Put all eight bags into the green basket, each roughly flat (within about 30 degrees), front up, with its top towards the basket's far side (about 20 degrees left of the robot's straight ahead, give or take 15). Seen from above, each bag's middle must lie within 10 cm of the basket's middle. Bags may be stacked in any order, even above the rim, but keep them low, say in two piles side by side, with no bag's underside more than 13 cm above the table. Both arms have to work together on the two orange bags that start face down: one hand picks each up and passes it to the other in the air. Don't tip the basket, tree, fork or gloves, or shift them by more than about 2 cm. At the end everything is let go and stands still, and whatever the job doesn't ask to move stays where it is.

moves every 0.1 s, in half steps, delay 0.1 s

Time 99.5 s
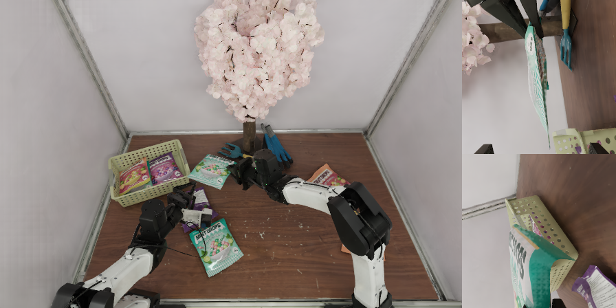C549 R497687397428542555520589459014 L470679370545522587487598482066

hold
L508504510498498496500
L515506519497498495500
L525512537496496493493
L532510553495494491493
L532496567501492493493
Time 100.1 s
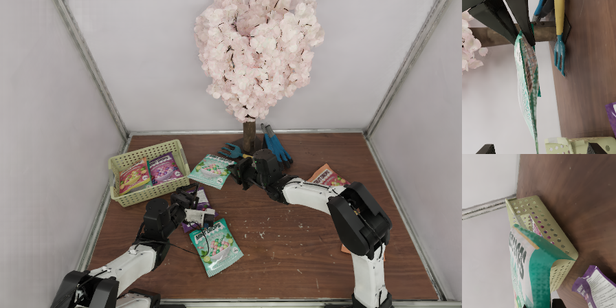C549 R497687397428542555520589459014 L474685372547526585489597477060

L528484571506492494500
L521482564510492497500
L516488555508494498500
L509488536506496499500
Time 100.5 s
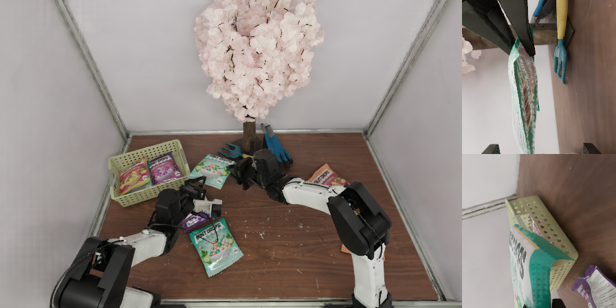C549 R497687397428542555520589459014 L478685381546525585491597477057

L505488525506496499500
L501486515506496499460
L501490515504496500460
L502494512503496501462
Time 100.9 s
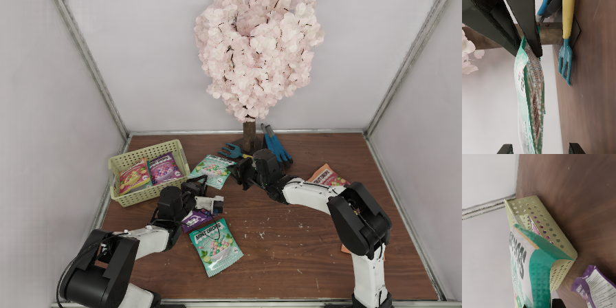C549 R497687397428542555520589458014 L479684382546523586492597479018

L502496512503496501482
L500500509500496500494
L499496507503498505495
R496498497 L498494505505500504500
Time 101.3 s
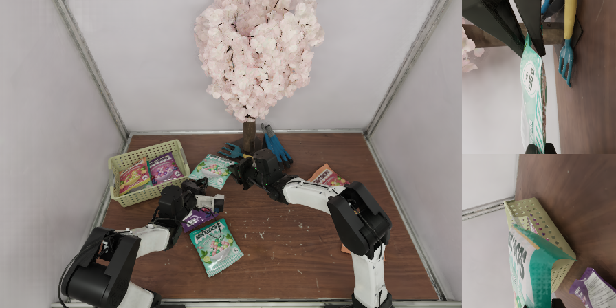C549 R497688397429542556521589459013 L479684383545523586494597477005

R496498497 L498494505505500504500
R495500496 L499496503
R495500496
R496502493
